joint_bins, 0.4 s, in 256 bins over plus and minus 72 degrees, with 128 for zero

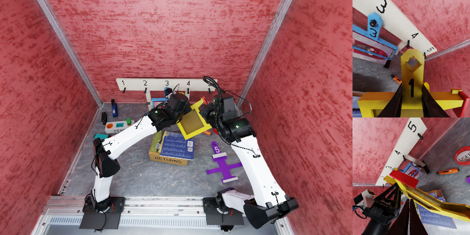R joints 18 71 87 -50 0 60, 335 -194 368, 80 24 -56, -30 -63 -71, 0. L joints -53 118 123 -34 -26 -62, 408 -109 333, 83 -36 -43, 3 -74 67, 34. Camera -125 -63 881, 63 0 -77, 1 -100 0

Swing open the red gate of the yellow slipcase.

128 128 128 128 128 128 0 128 128 128 128 128 128 0
